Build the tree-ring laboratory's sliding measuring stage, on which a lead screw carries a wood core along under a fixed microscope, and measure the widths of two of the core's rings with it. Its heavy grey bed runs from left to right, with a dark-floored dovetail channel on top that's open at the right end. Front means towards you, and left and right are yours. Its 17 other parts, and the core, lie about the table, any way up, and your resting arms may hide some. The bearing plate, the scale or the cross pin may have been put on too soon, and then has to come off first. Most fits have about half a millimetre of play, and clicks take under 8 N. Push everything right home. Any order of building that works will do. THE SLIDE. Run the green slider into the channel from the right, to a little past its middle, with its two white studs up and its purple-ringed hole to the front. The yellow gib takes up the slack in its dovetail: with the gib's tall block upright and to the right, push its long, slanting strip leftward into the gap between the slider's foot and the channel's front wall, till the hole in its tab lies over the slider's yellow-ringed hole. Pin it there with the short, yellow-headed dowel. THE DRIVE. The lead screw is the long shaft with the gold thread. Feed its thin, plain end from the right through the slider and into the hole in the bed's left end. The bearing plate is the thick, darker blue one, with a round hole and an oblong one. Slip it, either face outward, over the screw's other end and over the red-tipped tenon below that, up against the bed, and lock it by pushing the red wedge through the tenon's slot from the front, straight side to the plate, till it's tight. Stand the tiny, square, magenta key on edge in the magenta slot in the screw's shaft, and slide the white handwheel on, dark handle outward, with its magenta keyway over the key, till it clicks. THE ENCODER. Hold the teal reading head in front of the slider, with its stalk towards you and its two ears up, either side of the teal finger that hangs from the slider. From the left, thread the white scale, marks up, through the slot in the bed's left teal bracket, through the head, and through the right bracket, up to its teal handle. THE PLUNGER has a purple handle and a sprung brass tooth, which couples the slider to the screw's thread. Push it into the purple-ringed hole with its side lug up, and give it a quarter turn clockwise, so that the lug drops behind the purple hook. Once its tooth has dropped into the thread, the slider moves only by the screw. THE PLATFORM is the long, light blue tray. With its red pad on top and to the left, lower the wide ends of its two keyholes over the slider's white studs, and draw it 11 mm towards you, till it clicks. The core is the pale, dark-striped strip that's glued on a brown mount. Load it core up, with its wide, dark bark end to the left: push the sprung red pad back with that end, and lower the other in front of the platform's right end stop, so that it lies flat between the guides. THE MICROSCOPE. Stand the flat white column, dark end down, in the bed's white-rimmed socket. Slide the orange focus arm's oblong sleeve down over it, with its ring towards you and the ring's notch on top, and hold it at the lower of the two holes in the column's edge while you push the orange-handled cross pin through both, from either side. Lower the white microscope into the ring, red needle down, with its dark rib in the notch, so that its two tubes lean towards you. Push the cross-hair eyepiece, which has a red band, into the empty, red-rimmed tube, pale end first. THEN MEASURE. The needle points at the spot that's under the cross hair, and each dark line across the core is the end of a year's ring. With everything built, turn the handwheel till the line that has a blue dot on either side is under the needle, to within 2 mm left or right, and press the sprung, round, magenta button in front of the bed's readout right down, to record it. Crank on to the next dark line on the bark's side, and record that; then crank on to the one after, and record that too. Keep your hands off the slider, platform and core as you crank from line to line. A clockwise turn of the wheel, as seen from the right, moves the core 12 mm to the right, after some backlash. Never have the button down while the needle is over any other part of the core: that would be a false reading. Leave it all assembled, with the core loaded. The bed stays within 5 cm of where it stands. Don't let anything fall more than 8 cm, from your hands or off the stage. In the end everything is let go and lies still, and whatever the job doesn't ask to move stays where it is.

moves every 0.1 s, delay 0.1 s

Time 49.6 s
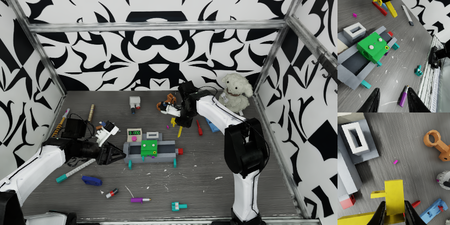C550 R513685390474591531530477592026 L458678344583553516548445432037

R501457472514516508490 L535505497486505493500
R503460471514516508490 L535503497487505493500
R504462472515516510490 L535502497487505494500
R506465473515516511490 L535502496488505494500
R508468472515517512490 L535502496488505495500
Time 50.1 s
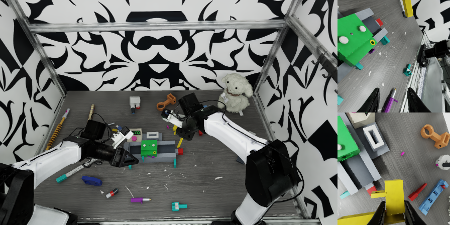C550 R515679374476588542544471585026 L468684340586551500542430443037

R509472473515517513490 L526496500493503495500
R510476474515517514490 L517491504497502495500
R510480475515517515490 L509487507501501495500
R502486480516519517490 L507488507503501496500
R493492485517520520490 L507490505503501496500
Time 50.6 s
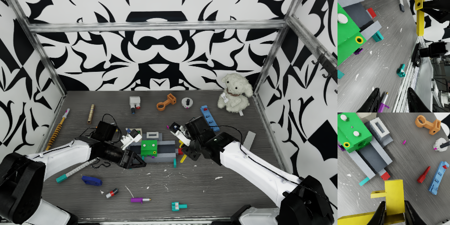C550 R521679355477580555561468573026 L476687338587549490539422451037

R477494496516520522490 L506491505503501497500
R465493506515519524490 L505492504502501497500
R460486515516518524490 L503494503
R457486514515518526490 L502498501
R457487509514518527490
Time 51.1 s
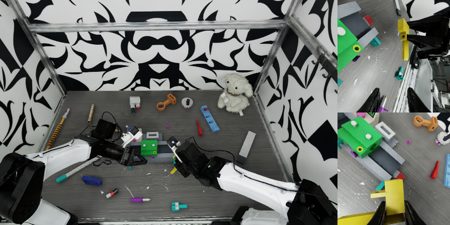C550 R513687347475572565575471559026 L477684339588547491536422449037

R461485507513516526490
R462485502513516528490
R463485498512517530490
R468483498511514527490
R471482496510514528490
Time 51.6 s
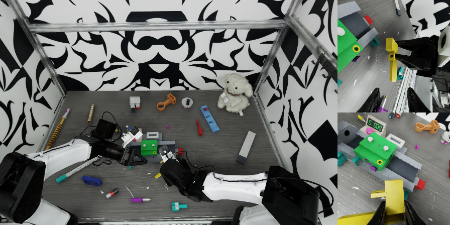C550 R500693342471561573586483548026 L477684339588546491536422449037

R475480496509513528490
R476481494508512527490
R481481498507510523490
R485480500506510521490
R487480500506509520490
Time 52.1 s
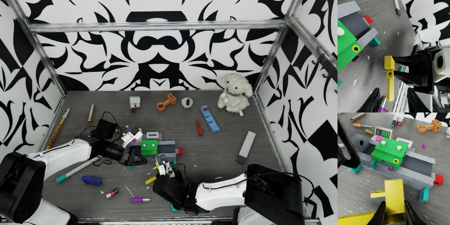C550 R493696337466553578591497542026 L477684339588546491536422449037

R487482498505508519490
R488483498505507517490
R489483499505507516490
R489482499505506515490
R490483499504506515490
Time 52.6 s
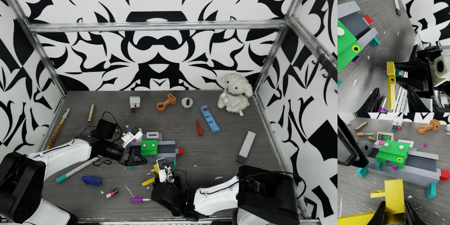C550 R491696334464547581593508537026 L477684339588546491536422449037

R490484499504506514490
R491483502504506512490
R492483504504505510490
R494483505503505509490
R494483505503504509490
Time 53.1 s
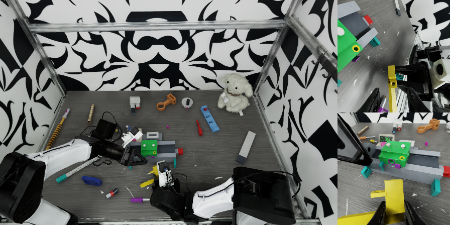C550 R490696332463544582593513535026 L477684339588546491536422449037

R494483505503504508490
R494483505503503508490
R494485504503503507490
R494487503503502506490
R494489502502501504490
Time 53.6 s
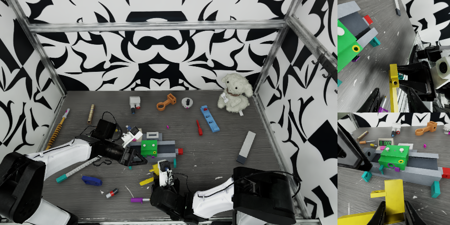C550 R490695333463542583593516533026 L477684339588546491536422449037

R495492501
R496495500
R498499499
R500500499
hold
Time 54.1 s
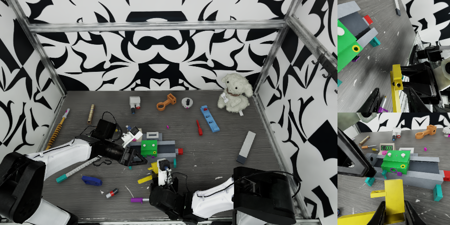C550 R488692333463539585593519532026 L477684339588546491536422449037

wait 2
L508502497502495503500
L514503495503491504500
L515504495503489505500
L512501502504488503500
L510500510504489502500
L508502510504491501500
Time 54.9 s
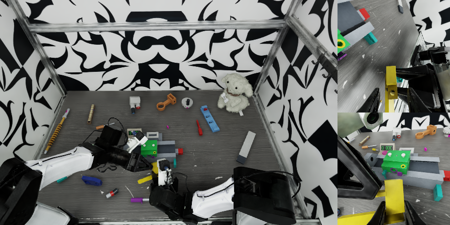C550 R488692333463539585593519532026 L482686335586550494541423451037

L507502508503493500500
L506504507503494500500
L506505506502495500500
L506507506502496501500
L504507505501496501500
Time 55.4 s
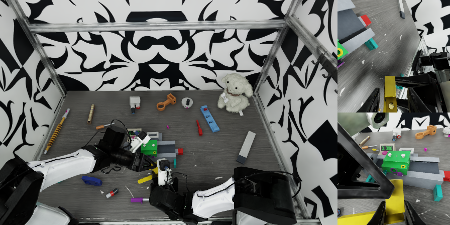C550 R488692333463538585593519532026 L486687336586550499544424451037

L502506505502496501500
L500503505502497500500
L499504504502497500500
L498504504501497501500
L498504503501497501500
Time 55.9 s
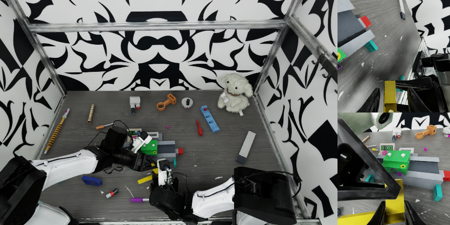C550 R488692333463539585593519532026 L487687337586551501544425451037

L498503503
L499502502
hold
hold
hold
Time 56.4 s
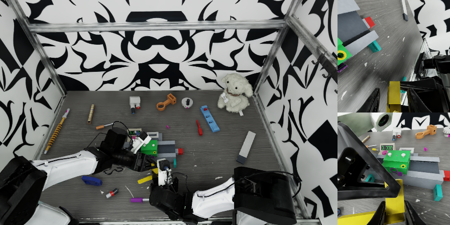C550 R488692333463539584593519532026 L487688338586551503546425452037

hold
hold
L500500499500500500464
L500500499500500500464
L499500500500500500485
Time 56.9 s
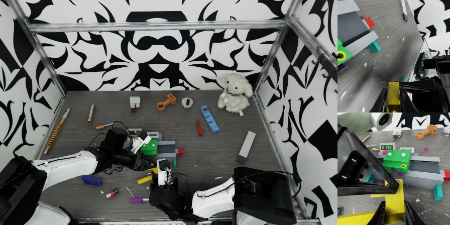C550 R488692333463539584593519533026 L487688338586551503546425452015

L499501500500500500486
L499500500500500500486
L499501500500500500486
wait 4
R500500501500501500514
R500500501500501500514
R500500501500500500512
L501497500
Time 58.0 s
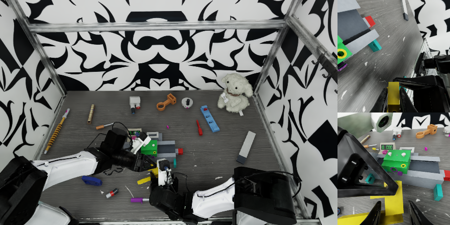C550 R488692333463539584593518533039 L487689337586551503546425452014

L502497501
L502497501
L501497501
L501497501
L501497501
L502497501
L502496501
L502497501
L502497501
L501497501
L501498501
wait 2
